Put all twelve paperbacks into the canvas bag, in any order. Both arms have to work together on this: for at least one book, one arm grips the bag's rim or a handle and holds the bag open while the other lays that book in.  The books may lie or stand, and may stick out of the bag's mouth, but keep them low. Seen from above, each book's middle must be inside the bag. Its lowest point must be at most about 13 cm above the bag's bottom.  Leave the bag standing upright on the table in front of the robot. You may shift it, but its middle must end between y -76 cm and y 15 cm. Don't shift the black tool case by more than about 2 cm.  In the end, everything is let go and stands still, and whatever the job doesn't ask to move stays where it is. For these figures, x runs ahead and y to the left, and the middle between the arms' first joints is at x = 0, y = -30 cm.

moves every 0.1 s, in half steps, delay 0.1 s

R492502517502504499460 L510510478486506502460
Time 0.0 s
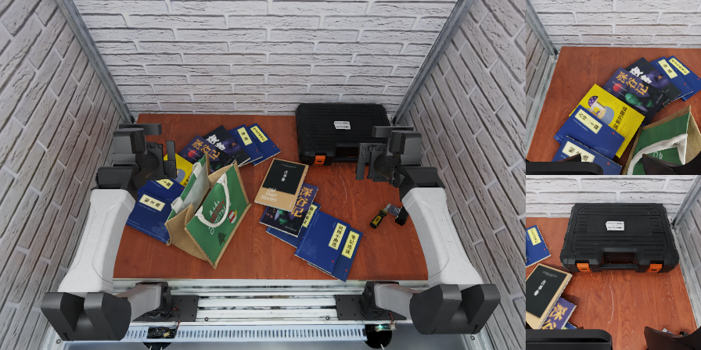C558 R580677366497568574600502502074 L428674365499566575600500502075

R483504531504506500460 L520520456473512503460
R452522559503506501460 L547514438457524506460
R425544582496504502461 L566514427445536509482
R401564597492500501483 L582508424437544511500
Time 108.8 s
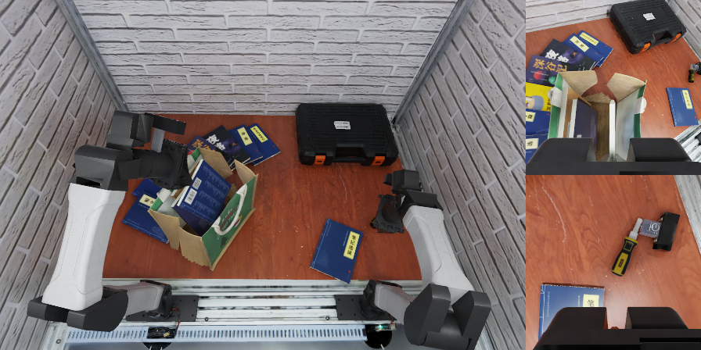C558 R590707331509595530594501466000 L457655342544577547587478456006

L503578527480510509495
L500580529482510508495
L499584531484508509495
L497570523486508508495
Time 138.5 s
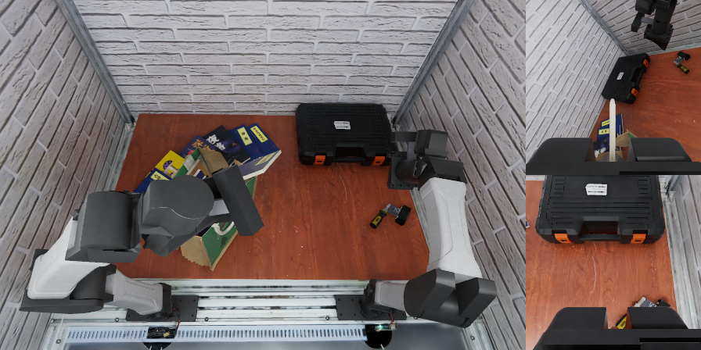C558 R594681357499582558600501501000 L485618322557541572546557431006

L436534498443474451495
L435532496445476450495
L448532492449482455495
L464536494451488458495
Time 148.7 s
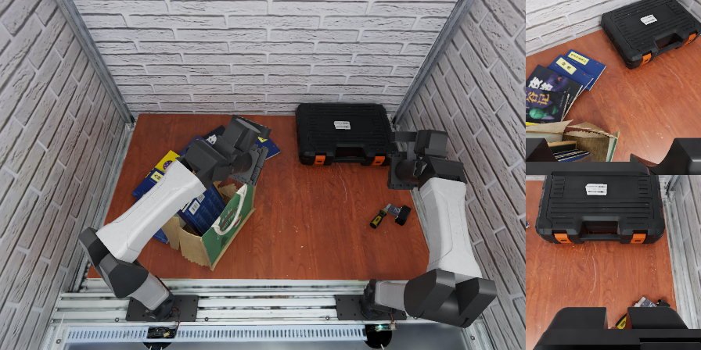C558 R594681357499582558600501501000 L493666357532573561589499454045

L509546505
L504564498
L501566497498500501500
L497556493496500502500
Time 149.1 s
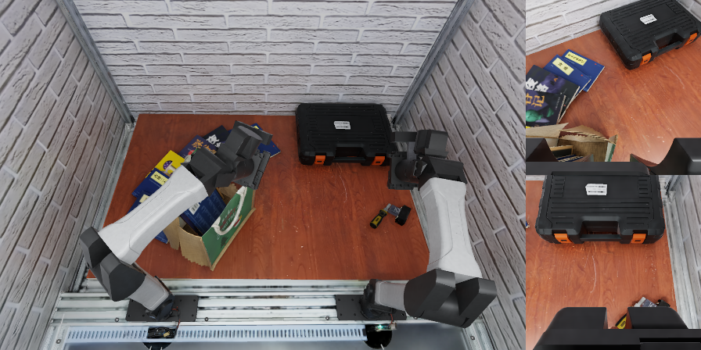C558 R594681357499582558600501501000 L493676357532573560589499454045

L493542490496500502500
L494522492498500501460
L495512494500500500460
L498506495500500500470
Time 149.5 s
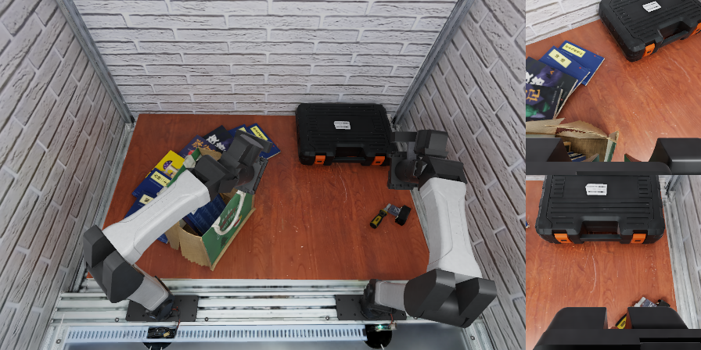C558 R594681357499582558600501501000 L493679357530574560589501454012

L499506492499502498488
L499506492498500496489
L500508491498500496489
L500508491497500497489
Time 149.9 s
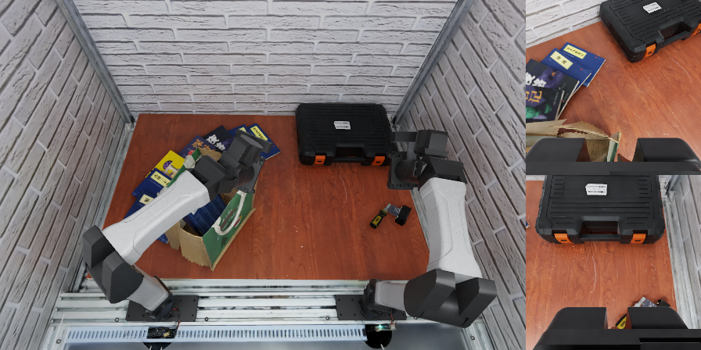C558 R594681357499582558600501501000 L493679357531573561588501453011

L498506490
L495506489494500501490
L495498489494498501490
L495494489494498501490
L503488488
L512484488
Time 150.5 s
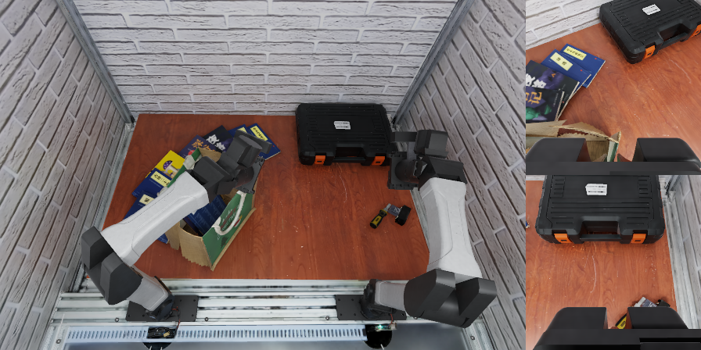C558 R594681357499582558600501501000 L493679357532573560588501453011

L525484487496500500490
L537486490
L545484498501500497490
L553484501
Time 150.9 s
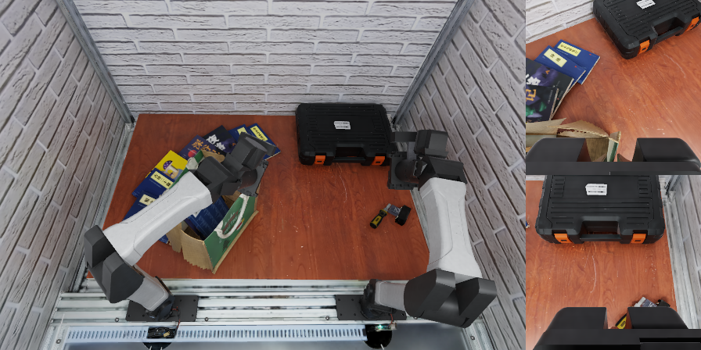C558 R594681357499582558600501501000 L496679354531575558587502451011

L564484500502502495490
L572484499501502493490
L582486496501504493490
L588486496500506491491
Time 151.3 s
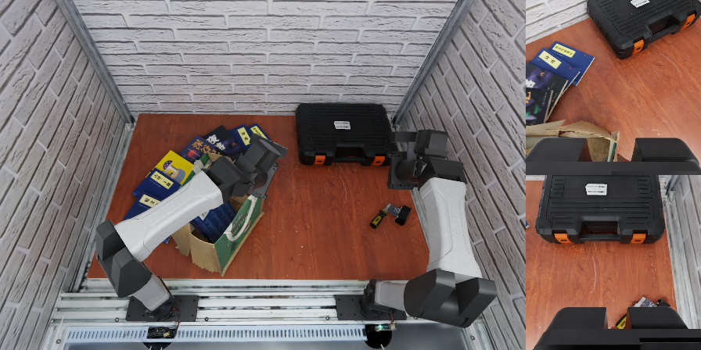C558 R594681357499582558600501501000 L504679352531576557586503449010

L592486494500506491491
L593486493500506491491
L594488491500506491491
L593488492502506490492
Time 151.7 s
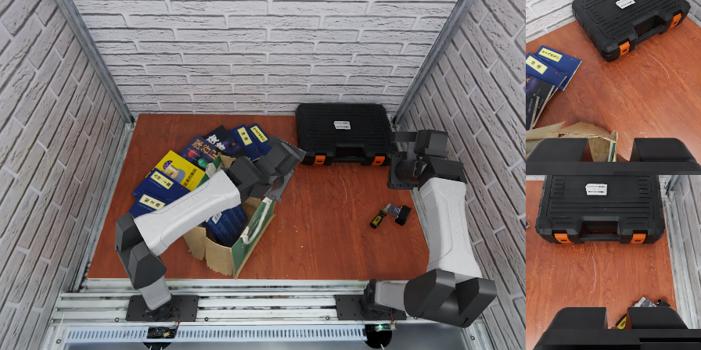C558 R594681357499582558600501501000 L513679350532577556584504447009

L593488492501506488492
L594488491500506489492
L592488494500504489492
L589490493501504488492
